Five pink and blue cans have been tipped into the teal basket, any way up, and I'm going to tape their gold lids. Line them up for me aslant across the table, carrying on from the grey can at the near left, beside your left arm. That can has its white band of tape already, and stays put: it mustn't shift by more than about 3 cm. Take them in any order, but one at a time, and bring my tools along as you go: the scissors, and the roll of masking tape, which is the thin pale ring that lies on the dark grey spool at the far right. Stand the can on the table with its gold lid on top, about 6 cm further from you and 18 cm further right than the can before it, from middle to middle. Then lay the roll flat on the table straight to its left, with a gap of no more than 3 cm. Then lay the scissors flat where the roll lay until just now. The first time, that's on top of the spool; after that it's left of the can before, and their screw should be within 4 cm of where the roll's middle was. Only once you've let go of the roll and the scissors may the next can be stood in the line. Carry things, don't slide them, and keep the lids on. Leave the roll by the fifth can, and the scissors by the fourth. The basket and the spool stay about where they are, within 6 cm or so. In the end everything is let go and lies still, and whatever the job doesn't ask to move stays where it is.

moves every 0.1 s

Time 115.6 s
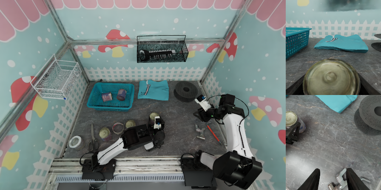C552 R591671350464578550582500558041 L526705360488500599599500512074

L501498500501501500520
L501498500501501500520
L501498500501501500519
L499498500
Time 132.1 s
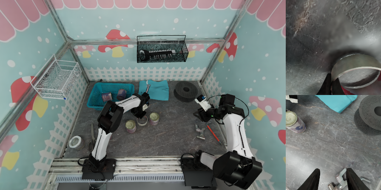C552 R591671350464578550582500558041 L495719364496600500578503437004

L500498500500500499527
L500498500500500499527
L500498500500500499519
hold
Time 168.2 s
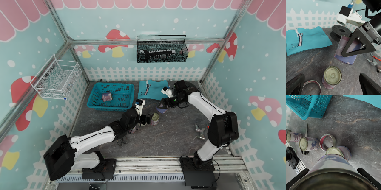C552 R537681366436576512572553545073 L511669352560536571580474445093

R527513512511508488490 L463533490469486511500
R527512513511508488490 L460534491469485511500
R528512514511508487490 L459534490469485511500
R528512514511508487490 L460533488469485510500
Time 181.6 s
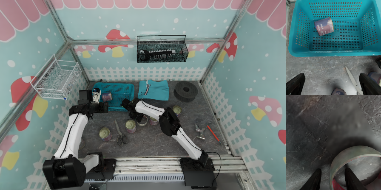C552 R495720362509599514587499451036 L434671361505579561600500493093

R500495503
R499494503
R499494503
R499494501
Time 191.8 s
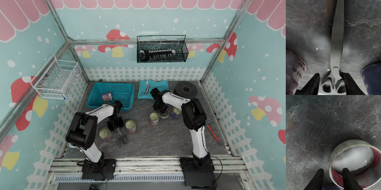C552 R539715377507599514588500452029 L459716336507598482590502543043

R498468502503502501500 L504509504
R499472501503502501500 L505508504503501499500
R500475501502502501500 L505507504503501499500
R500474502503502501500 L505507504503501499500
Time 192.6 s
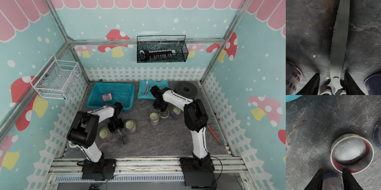C552 R538708376507599513588500452029 L459720336507598483590502544043

R499479503503502501500 L505503504
R499481504503501501500 L505502503
R499482504504501501500 L505501503
R500484505504501501500 L504501503
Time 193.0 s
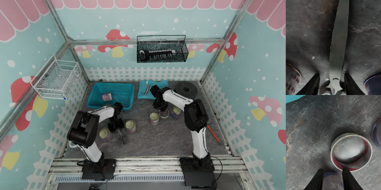C552 R538707376507599513588500452029 L459720336507598483590501544043

R500484505504501501500 L504501502
R500485505503501501500 L504501502
R500489504503501501500 L502501501
R501495502
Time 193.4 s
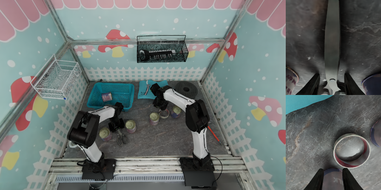C552 R538703377506599516587503451029 L460721336507598484591500542043

R502500500
R502503500
R502503499
R502503499
R501504499
R501503499
R501503499
R501503499
R501503499
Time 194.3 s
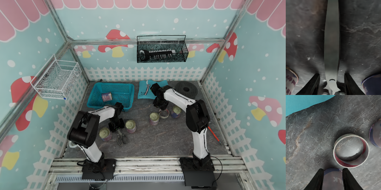C552 R538703377506598516587503451029 L460721336507599484591500542043

R501503500
R501502500
hold
hold
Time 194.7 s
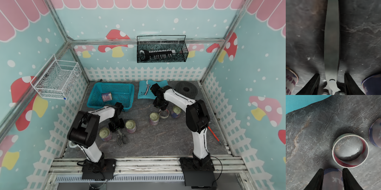C552 R538703377506599516587502451029 L460721336507599484591500542043

hold
hold
L500499500500500500460
L500500500500500500460
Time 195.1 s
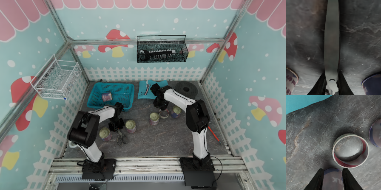C552 R538703377506598516587503451029 L460721336507599484591500542019

L500500500500500500479
L500500500500500500484
L500499501500500500485
L500499501500500500485
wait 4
R508496496502496500500 L500487500
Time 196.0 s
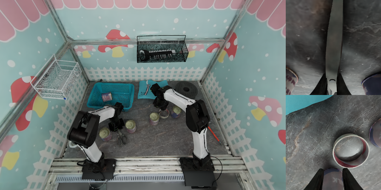C552 R538703377506598516587503451029 L460721336507598484590500543016

R515491492504492500500 L500474500
R521485489506488500500 L500460501502501500490
R521476494509486501500 L501449502505501499490
R518475499511485502500 L500449500505501498490
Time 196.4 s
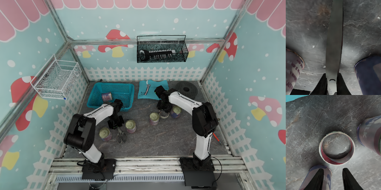C552 R545701371505598519591503459029 L460710338509599488591497542016

R516479499510484501500 L499450496504502498490
R516482498509484501500 L499452494503503499490
R516483497509484501500 L499451494503504499490
R510486500507487501500 L499463495503503499490
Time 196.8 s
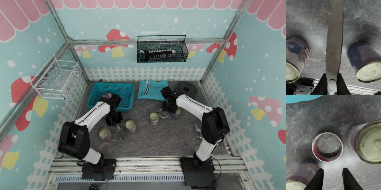C552 R552697368503597526596505471029 L461696338510599492591494540016

R509485500508487501500 L506465498501503499490
R510485499508486501500 L513465500500503499490
R514485494508485501500 L519459505500504499490
R515481494508484502500 L527465510500503499490
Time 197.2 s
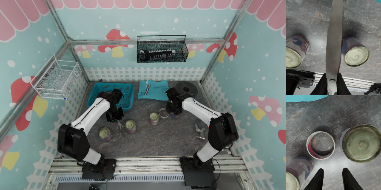C552 R557694366501595531598505482029 L465684340511599495593492535016

R513480496509483503500 L532475510498502500490
R513482496508483503500 L536482510497501500490
R506487498506486502500 L525488506
R506487498506486502500 L526490508498498499490
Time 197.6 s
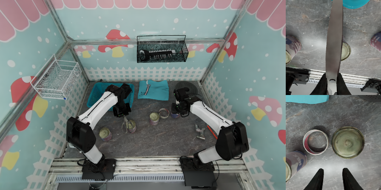C552 R563690364496593537600506494029 L475679344510599493595492531016

R507487497507485502500 L530491509498498499490
R511486493508484502500 L539491515499499499490
R507486497507487502500 L532494511
R505485498507486503500 L530498510499499499490
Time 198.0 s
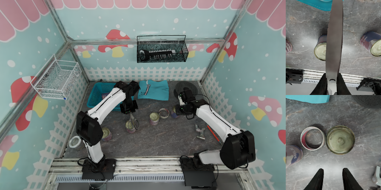C552 R568687361493591541600506504029 L485678348510599493596493528016

R506486497507484502500 L531500511498499499490
R511486493507483502500 L539501516499500499490
R506486496507486502500 L532502511
R505486495507485502500 L527511508499500498490
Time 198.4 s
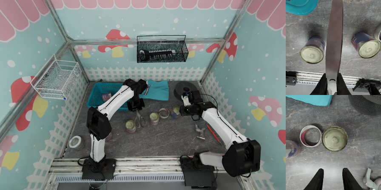C552 R573684359488589545599506515029 L495679353509599492596493526016

R506488493506484502500 L524519507
R510487490506483502500 L529525512500500498490
R511484490507482502500 L526534513500501498490
R509484489507480502500 L521538511500502499490
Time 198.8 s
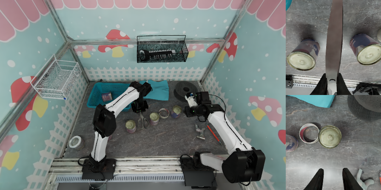C552 R580680357484586548597504525029 L501688354508599489597496525016

R508486488507479502500 L514541508500501499490
R502491490505483503500 L509532505
R501491490505482503500 L508535504499501500490
R502489490505482503500 L508536505499502500490
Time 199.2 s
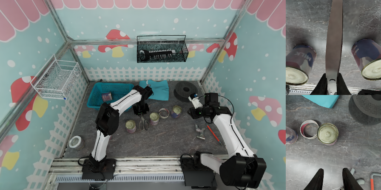C552 R585677354478584550593503536029 L502698355506599486597497524016

R504487489506482503500 L507541504498502501490
R501486491506484503500 L505537502498503501490
R498484493507484503500 L505531502
R497483496507486503500 L505524503500502499490
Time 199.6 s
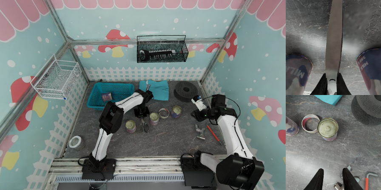C552 R589677351473583548589502545029 L502709355503599483597500523016

R498482498507488503500 L505522503
R497481499507489503500 L504521502
R496483500507490503500 L503519500
R496484500506491503500 L503516500
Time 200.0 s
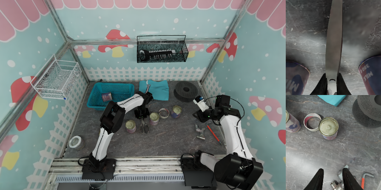C552 R591675349470582549586501551029 L503714356504599483597500522016

R496485501506492503500 L503515501
R496484501506492503500 L503515500
R497485501505493504500 L503516500
R496486502505493504500 L502514499
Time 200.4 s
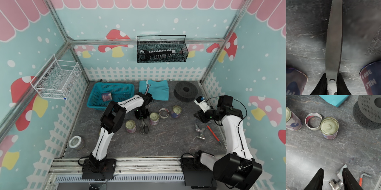C552 R592674348469581549584500554029 L503717356504599484598500522016

R495487503504494504500 L502510500
R493489503504495504500 L502507499
R493490504504496504500 L502506499
R493490504504497504500 L502506499
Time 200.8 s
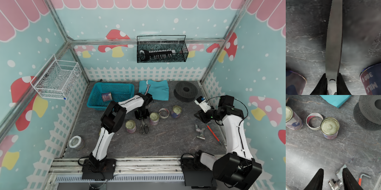C552 R592674348467581549583500556029 L503718356504599484598499522016

R494490504503497504500 L502506499
R495491504503497503500 L501505498
R497493503502498502500 L501503498
R498498501 L501501498
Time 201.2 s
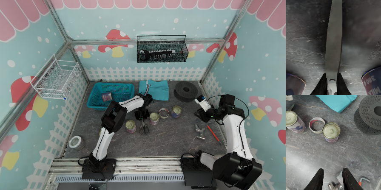C552 R590671349464578551582500558029 L503719356504599484598500522016

hold
hold
hold
hold
hold
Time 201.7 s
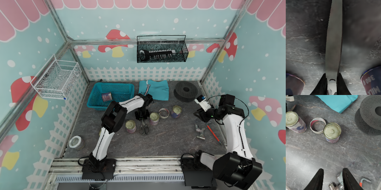C552 R590671349463578550581501558029 L504719356504599484598499522016

L500500500500500501523
L500500500500500501523
L500500500500500501519
hold
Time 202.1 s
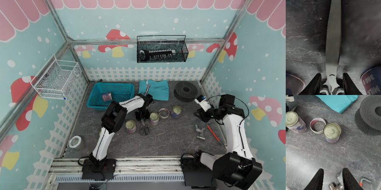C552 R590671349463578550581501558029 L504719356504599484598499521038

hold
hold
hold
L500499502
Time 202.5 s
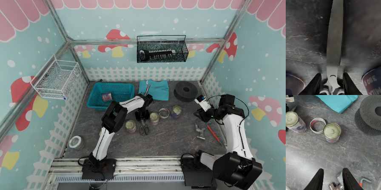C552 R590671349463578550581501558029 L504719355504598483598500521038

L500488504
L499478505501501500500
L494463507503507499500
L487453507504511499500
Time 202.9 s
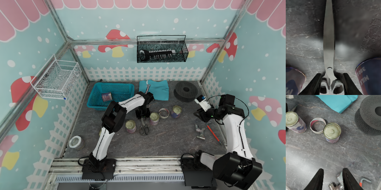C552 R590671349463578550581501558029 L505714357504599483598499518038

L474443507507518499500
L463432510510521498500
L453427512512524497500
L450429513513526497500
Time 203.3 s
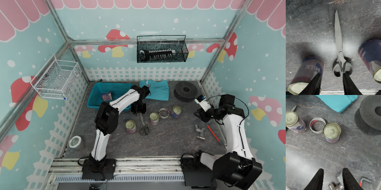C552 R590671349464578550582501558029 L496697359504599490600496500038

L448434510512527498500
L448439508512528499500
L447442509512529499500
L446443511512529498500
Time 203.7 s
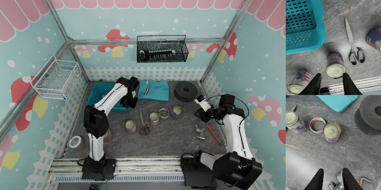C552 R590671349464579550582501558029 L481680363505600499597495475038

L449452513511527498500
L452461514511525499500
L457470513510523499500
L460478516510523499500
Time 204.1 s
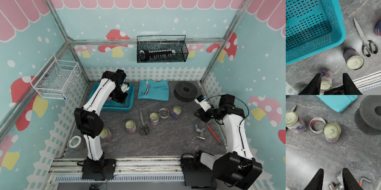C552 R590671349464579550582501558029 L466671368506600504590496456038

L460483521511522498500
L461486524511522497500
L465494527512521497500
L469502531512522496500
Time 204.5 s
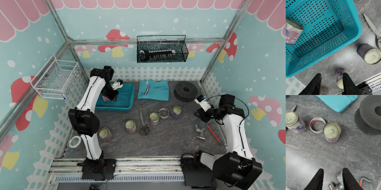C552 R590671349464579550582501558029 L452668373508599510581499441038

L472511533511522496500
L475519536510522496500
L476524537510521496500
L478526537511521496500
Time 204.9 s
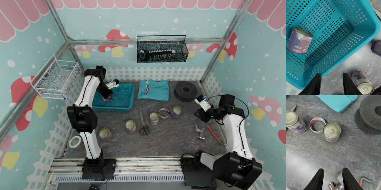C552 R590671349464579550582501558029 L443674382512598513569501428038

L479527537512521496500
L479527537512521496500
L479527538513521496500
L479527538513520496500
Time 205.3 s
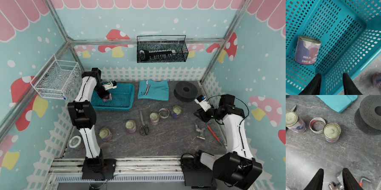C552 R590671349464579550582501558029 L435684390517597515555504417038

L479526538513520496500
L480522536513519496500
L486512530512515496500
L488506527512513497500
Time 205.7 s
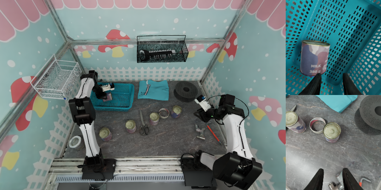C552 R590671349464579550582501558029 L429694397522596517542506409038

L490503525511511497500
L490503524511510497500
L490506521509508497500
L490505517508507497500
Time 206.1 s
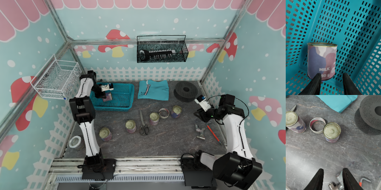C552 R590671349464579550582501558029 L426697402524595519534510406038

L492502516507506497500
L493500516507505497500
L494500514507504497500
L494501512506504497500
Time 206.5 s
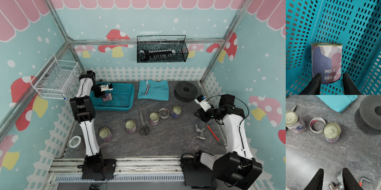C552 R590671349464579550582501558029 L425699404525595520530513405038

L494501512506503497500
L494500511506502497500
L495498509505502497500
L497496508505501497500
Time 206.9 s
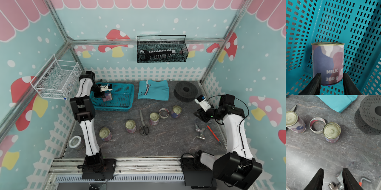C552 R590671349464579550582501558029 L424700406526594521527514405038

L497496508505501497500
L498497507504500497500
L498497506504500497500
L497497506504500497500
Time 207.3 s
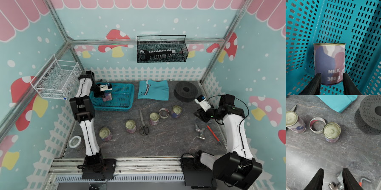C552 R590671349464579550582501558029 L423700406527594522527515405038

L498498505503500498500
L499498503
L501499502
hold
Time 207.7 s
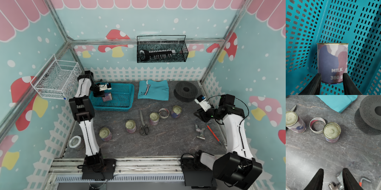C552 R590671349464579550582501558029 L423699407529593524528516405038

hold
hold
hold
L500502500499500503540
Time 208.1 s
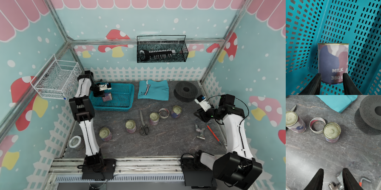C552 R590671349464579550582501558029 L423699407529593525528517405047

L500504500498499505540
L499506500498499506537
L498507500497498508517
L498508500497498509509
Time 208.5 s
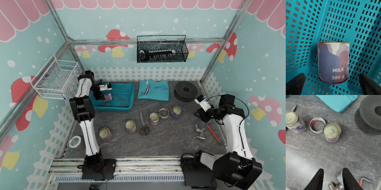C552 R590671349464579550582501558029 L422700408525594524527517405093

L498508500497497509500
L497508500497497509500
L495508500497496509500
L496512500497496509500
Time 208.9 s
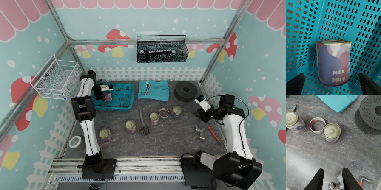C552 R590671349464579550582501558029 L422701408520595523527517405093

L497515501497497509500
L498518501497497507500
L499522500497497505500
L499523499497497503500
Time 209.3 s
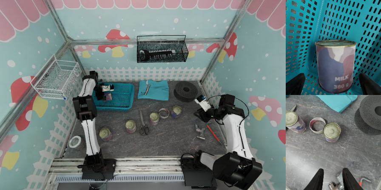C552 R590671349464579550582501558029 L422705409515596522527518405093

L499521499497498503500
L500518500498498503500
L500516500498498503500
L501516499498498502500
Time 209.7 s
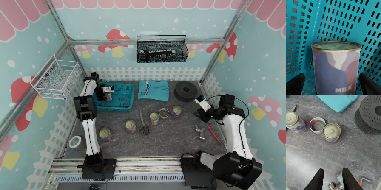C552 R590671349464579550582501558029 L422709410514596522527518405093

L501516498498498502500
L501517497497498502500
L501514497497498502500
L501510497498498502500
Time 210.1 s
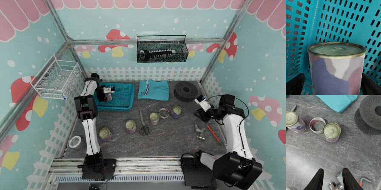C552 R590671349464579550582501558029 L422712411514597522527518405093

L501507497498498502500
L501506496498498502500
L501505496498498502500
L501505495498498502500
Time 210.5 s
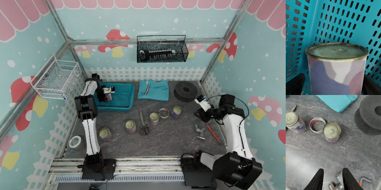C552 R590671349464579550582501558029 L422713411514597522527517405093

L500504496498499502500
L499500497
L498497500
L499497500
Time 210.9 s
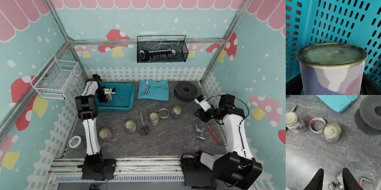C552 R590671349464579550582501558029 L422714410512597520528516405093

L499497500
L500497500
L500497500
L500497500
L500497500
L500497500
L500497500
L500497500500500500460
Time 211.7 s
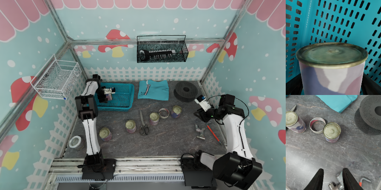C552 R590671349464579550582501558029 L422714410512597520528516405084

L500497500500500500460
L500497501501500500460
L500497501501500500460
L500497501501500500460
